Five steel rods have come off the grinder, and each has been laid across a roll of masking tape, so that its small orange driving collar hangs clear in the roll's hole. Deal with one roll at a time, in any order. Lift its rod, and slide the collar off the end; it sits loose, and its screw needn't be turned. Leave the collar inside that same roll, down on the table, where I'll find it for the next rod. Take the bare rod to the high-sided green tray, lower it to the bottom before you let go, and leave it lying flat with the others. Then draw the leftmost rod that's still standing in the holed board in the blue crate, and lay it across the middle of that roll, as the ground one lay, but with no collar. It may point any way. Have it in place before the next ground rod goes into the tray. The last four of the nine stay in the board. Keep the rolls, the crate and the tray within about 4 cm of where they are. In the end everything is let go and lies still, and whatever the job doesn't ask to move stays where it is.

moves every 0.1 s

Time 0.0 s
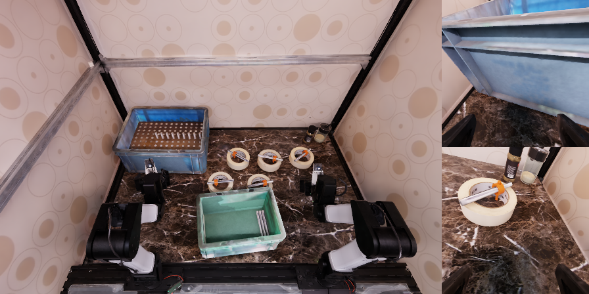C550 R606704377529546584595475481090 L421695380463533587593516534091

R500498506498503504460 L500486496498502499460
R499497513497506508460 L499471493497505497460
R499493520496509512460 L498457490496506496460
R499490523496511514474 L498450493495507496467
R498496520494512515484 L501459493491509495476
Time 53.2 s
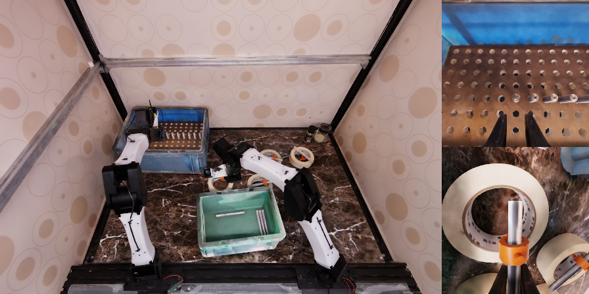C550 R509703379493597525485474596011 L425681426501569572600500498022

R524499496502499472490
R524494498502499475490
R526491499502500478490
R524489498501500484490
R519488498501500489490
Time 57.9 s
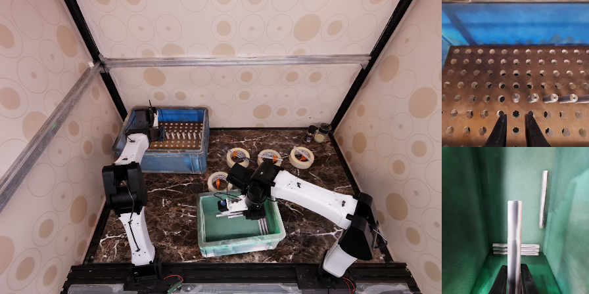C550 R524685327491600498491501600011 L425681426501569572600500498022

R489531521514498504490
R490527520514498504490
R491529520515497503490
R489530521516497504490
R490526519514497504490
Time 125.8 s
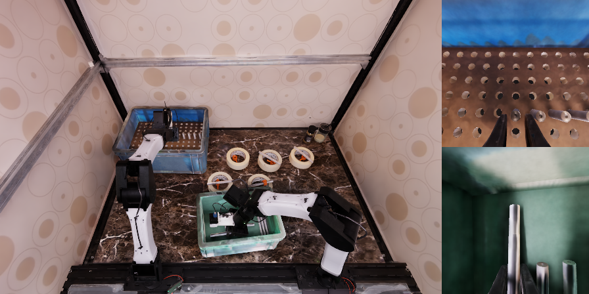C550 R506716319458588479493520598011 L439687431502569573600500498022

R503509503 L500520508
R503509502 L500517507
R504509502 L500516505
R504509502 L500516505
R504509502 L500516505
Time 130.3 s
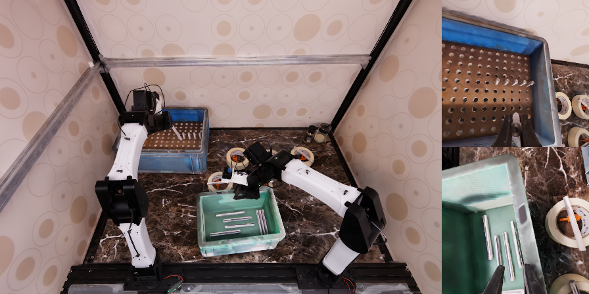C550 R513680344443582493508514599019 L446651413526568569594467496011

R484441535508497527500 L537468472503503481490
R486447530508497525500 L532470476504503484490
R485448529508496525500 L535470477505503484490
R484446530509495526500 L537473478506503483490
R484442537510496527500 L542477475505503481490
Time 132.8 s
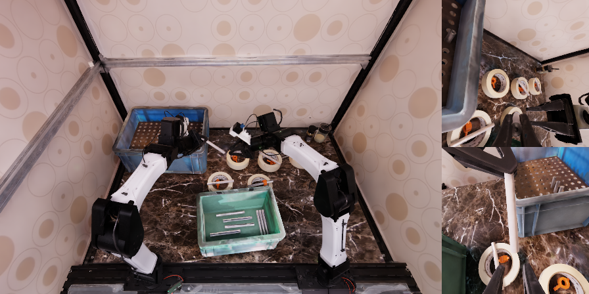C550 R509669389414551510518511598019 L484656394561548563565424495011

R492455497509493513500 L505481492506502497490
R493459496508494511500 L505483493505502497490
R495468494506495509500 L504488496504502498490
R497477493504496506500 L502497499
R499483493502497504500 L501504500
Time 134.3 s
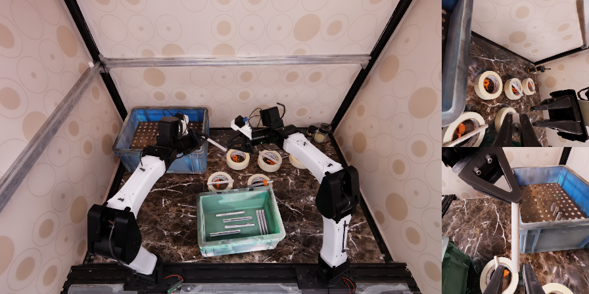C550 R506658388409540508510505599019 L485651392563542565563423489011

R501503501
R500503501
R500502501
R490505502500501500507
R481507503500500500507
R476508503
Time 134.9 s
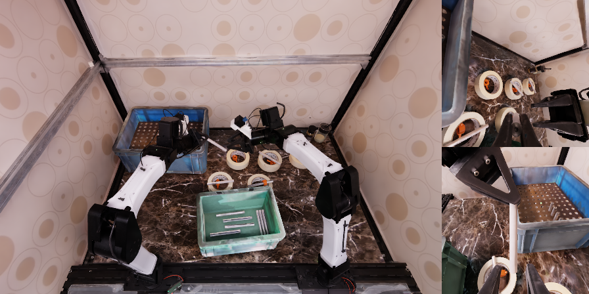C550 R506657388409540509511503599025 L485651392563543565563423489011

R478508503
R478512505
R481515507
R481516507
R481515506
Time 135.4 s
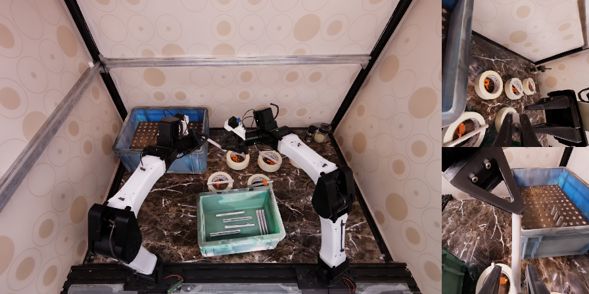C550 R500659388409540509511503599025 L485651392563543565563423489011

R482513506
R483512506
R483513506
R484513505
R486513505
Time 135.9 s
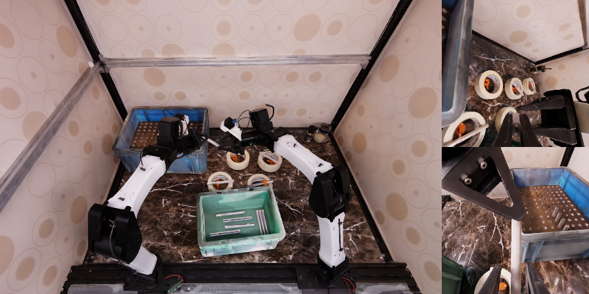C550 R497660389409540509511503599025 L485651392563543565563423490011

R489511505
R491510505
R491510505
R491510504
R493510503
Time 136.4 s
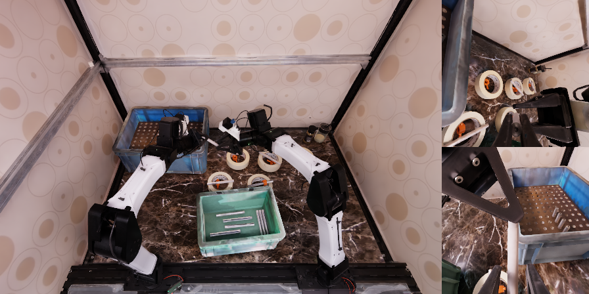C550 R495662390409540509511504599025 L485651392563543564563423490011

R495506501
R498501501
R500498501
R500498500
hold
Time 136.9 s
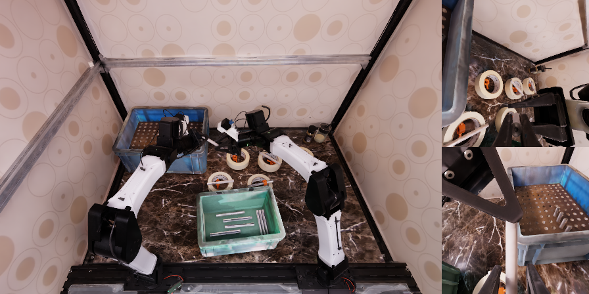C550 R494662390409540508511504599025 L485651392563543564563423490011

hold
hold
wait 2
R500500498500500500474
R500500497500500500474
R500500498500500500489
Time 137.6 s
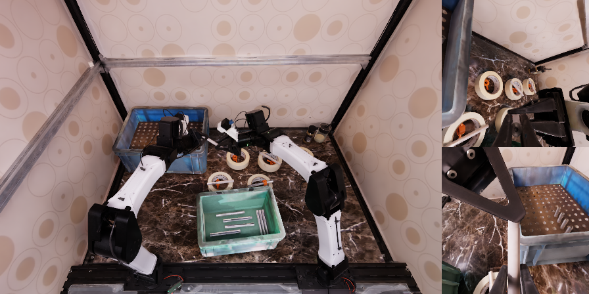C550 R494662390409540508511505599011 L485651392563543565563423489011

R501501499500501499490
R501501499500501499490
hold
hold
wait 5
R501499499
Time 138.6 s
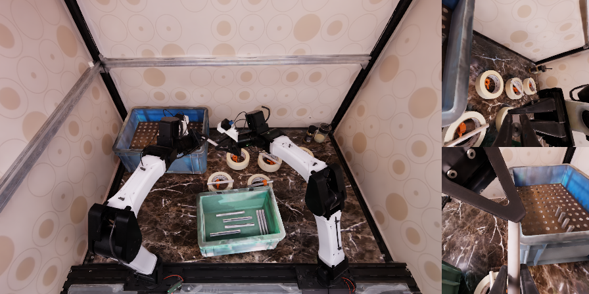C550 R494663389409540508511505599011 L485651392563543564563423490011

R501498499
hold
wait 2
L500499500500500500521
L500499500500500500521
L499499500500500500518
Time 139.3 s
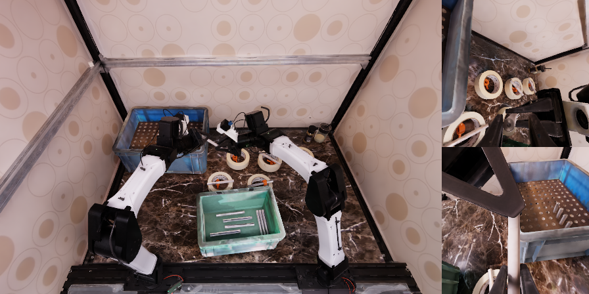C550 R495664390410543510514505599011 L485651392563543564563423489030

R499495499500498503490
R499493499501497504490
R499493499501497504490
R503497498501497503490 L491496491
R508502498501498503490 L483490483
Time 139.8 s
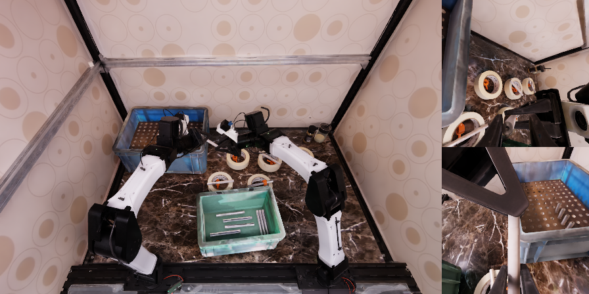C550 R494664389410542509512506599011 L485651392564542564563423489031

R516513506499502497490 L477498493500499506500
R523521515498506491490 L471506507501498513500
R523520519498508489490 L476512514501498514500
R524527523497510485490 L475522522499497517500
R524532526497511483490 L472533526497496520500
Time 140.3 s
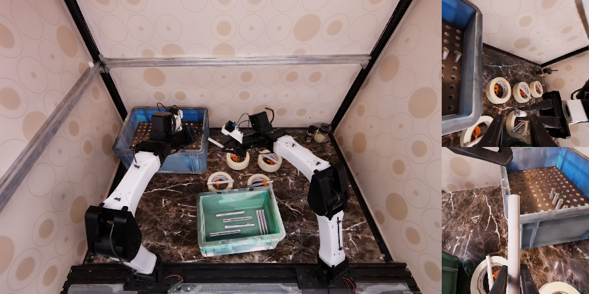C550 R501668392414549513518506598011 L478648395558546567571431486031

R521534524496509484490 L473533524496496518500
R525544525494510482490 L471532525497495519500
R528550525492511481490 L469531525497495521500
R525544522493510483490 L472526523498496518500
R527544522493511482490 L469529524497495520500
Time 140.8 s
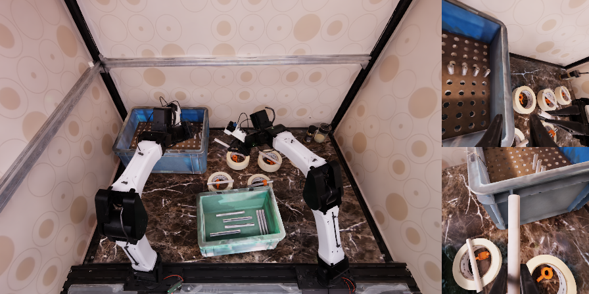C550 R509678399426564519531507595011 L470655406545556570584447488031

R529544523493511481490 L466532525497495521500
R526538521495510483490 L470529522497496519500
R528542521494511482490 L468531523497495520500
R531546519493511480490 L466533524496495521500
R526541518493510482490 L470528521497495518500
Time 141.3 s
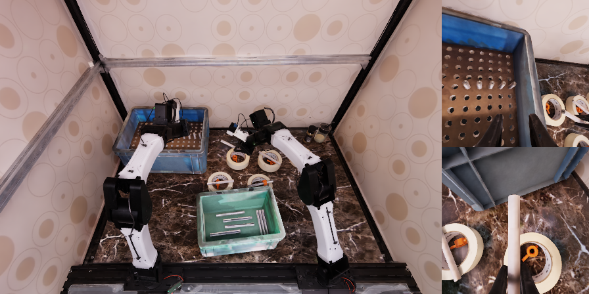C550 R516688406441577524542504591011 L462662416530562572594466490031

R525544515493511482490 L467533521496495519500
R524544511492511481490 L466535518496495520500
R522542509492511483490 L468532518497495519500
R516533506494508487490 L470534513496495517500
R513526502494506491490 L474530509497495514500
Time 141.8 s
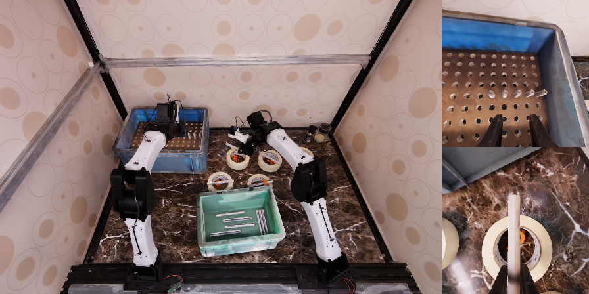C550 R522697410456586525550500586011 L454670422517567572598484492031

R510519501496504494490 L477526508498496511500
R507516502497503496490 L479523507499496509500
R506516502497503496490 L481524506498496508500
R505516501497503496490 L482527504497496507500
R504514501497502497490 L483530502496496507500
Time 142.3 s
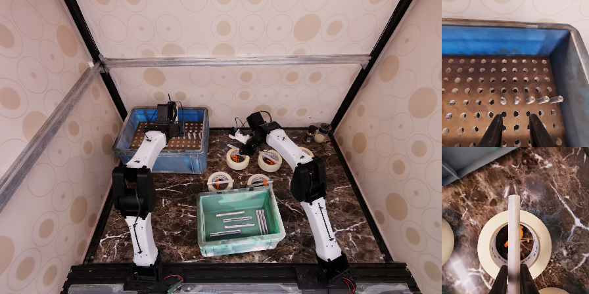C550 R524698410460588525552500585011 L451672425509566574600493494031

R503511500497501498490 L484531501496496506500
R502504500 L484532500495496506500
L485531499495496505500
R499496500 L486528499495496504500
R499497500 L487526497495497503500
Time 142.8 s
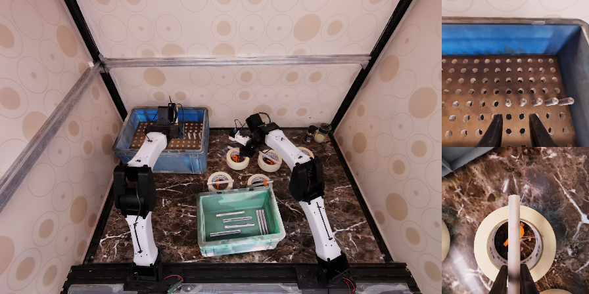C550 R524702410462589523553501585011 L449674427506566575600497495031

R500497500 L488524497495497503500
R500498500 L489524497495497503500
L490524497494497502500
R499498500 L490524496494497502500
L491522496495497502500
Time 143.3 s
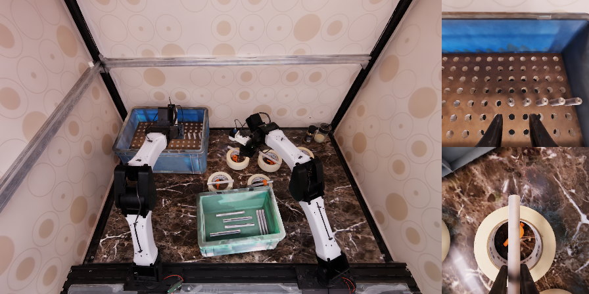C550 R524702410462589523553501585011 L447678426504568574600499496031

L493515496496498501500
L497506499
hold
L501497500
L501498500
L501497500
L501498500
L501498500
L501498500
L501498500
L501498500
L501498500
R499508501500500500507 L501498500500500500495
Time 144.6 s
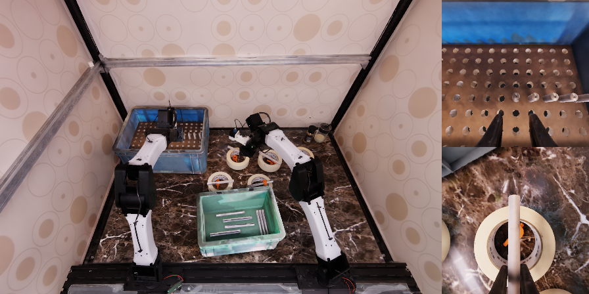C550 R524701410462589523553501585011 L446681426502570572600500497031

R499514502 L501498500500500500495
R499519502 L501497501501500500494
R499522501 L501497501501500500494
R499523500 L501497501501500500495
R499520501 L500497501
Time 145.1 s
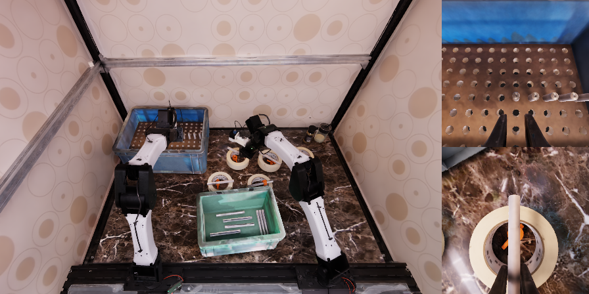C550 R524704411461589524553500585011 L446681426502570571600500498022

R500520501 L501497501
R500521500 L501498501
R501522499
R500521500
R500518500
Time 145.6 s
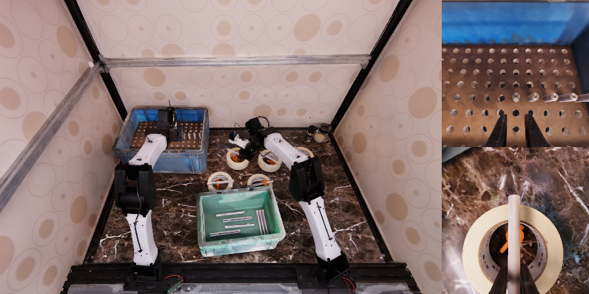C550 R524708411461589524553500585011 L446681426502570572600500498022

R500515500
R501515499
R501516498
R501516497
R501514497
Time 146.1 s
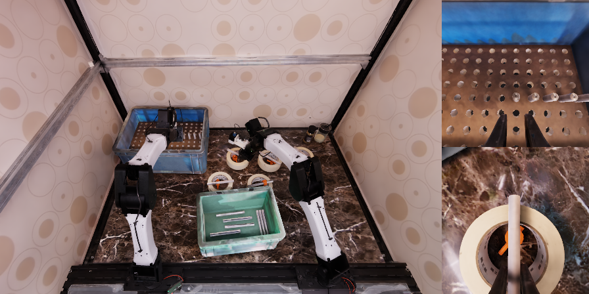C550 R524709411461589524553500585011 L446681426502570572600500498022

R501510498
R501507500
R500504500
R500502500
R500502499
R501502500
R500502500
R500502500
R500502499
R500502500
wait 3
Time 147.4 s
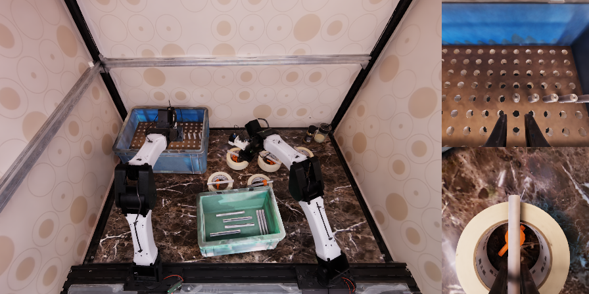C550 R524711411461589524553500585011 L446681426502569572600500498022

R501502500500500500515
R500502500500500500515
R500501499500500500510
R500497498
R502496498
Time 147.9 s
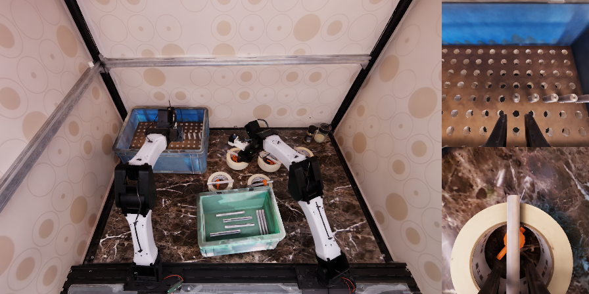C550 R523712411461589524553501585025 L446681426502569572600500498022

R502496498
R502490498
R502484497
R503472497
R503460497
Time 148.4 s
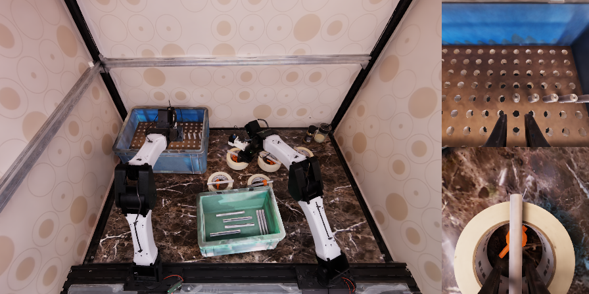C550 R524712411461589523553502585025 L446681426502569572600500498022

R505455491501494496500
R508456483502487492500
R515467470499481488500
R519472462498478486500
R520473457498477486500
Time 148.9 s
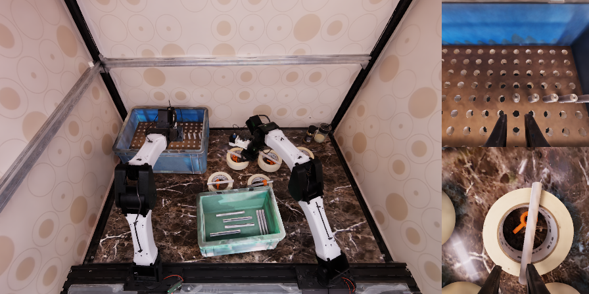C550 R527704404467594513540502592025 L446681426502569572600500498022

R520470456500476486500
R519473454500475486500
R519478455499474486500
R520484456498474486500
R520487459498475486500
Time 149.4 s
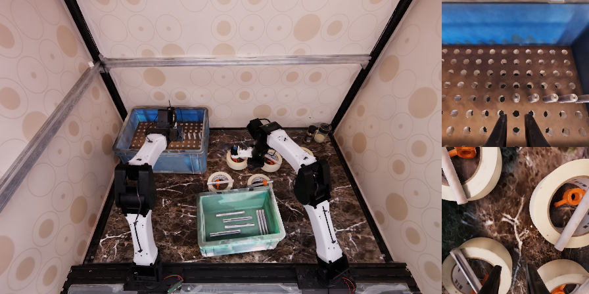C550 R533700390479598502516502599025 L446681426502569572600500498022

R516487469499481490500
R514486473500482491500
R513486477500484492500
R513486477500485492500
R511486480500487493500
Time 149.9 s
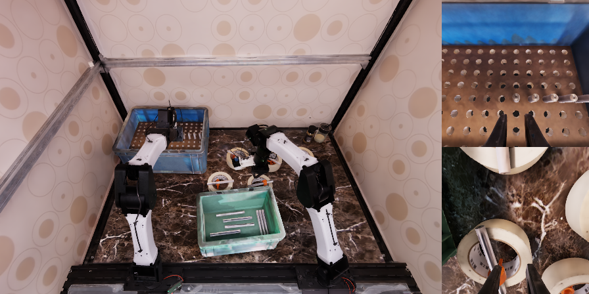C550 R538701379491599494496506600025 L446681426502569572600500498022

R509487483500487494500
R508488486501488494500
R508490487500489494500
R508490487500489494500
R508490488500489495500
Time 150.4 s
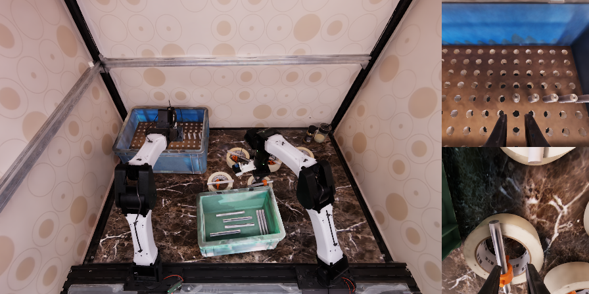C550 R540703376497600492486508599025 L446681426502569572600500498022

R508490488500490495500
R507489490500492496500
R505485492501494497500
R504484494501495498500
R504484494501496498500
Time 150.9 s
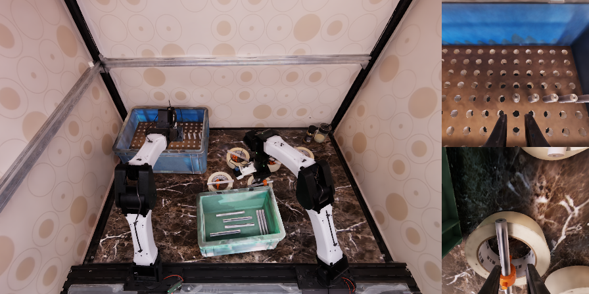C550 R541704375501600491481509598025 L446681426502569572600500498022

R503484494501497499500
R503484494501497499500
R502485495501497499500
R502489496
R501495499
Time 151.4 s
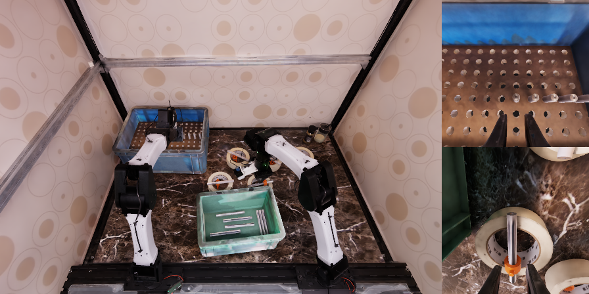C550 R541700373502600491478509597025 L446681426502569572600500498022

hold
R499500502
R499500503
R499501502
R499502502
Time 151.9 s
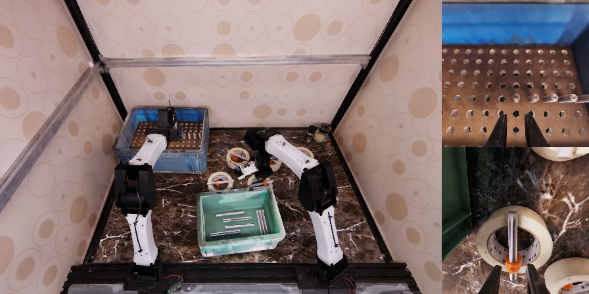C550 R542700373503600492477509597025 L446681426502569572600500498022

R499502501
R499502501
R500502501
R500502501
R500502501
R500511499
R500517497
R500522495
R500517495
R499512498
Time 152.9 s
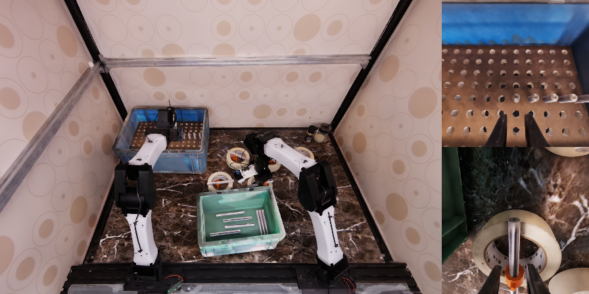C550 R542705372503600491477510597025 L446681426502569572600500498022

R499510499
R500511497
R500510497
R500509497
R500509497
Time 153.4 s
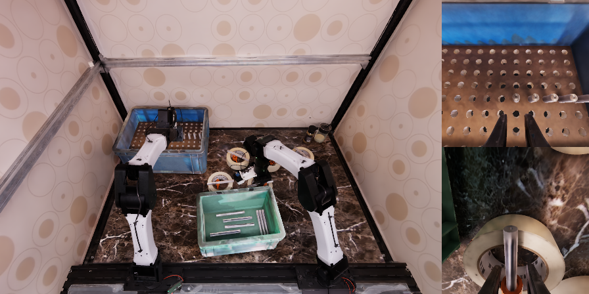C550 R542709373503600491477509597026 L446681426502569572600500498022

R500509497
R500506496
R500504497
R500503496
R501502495
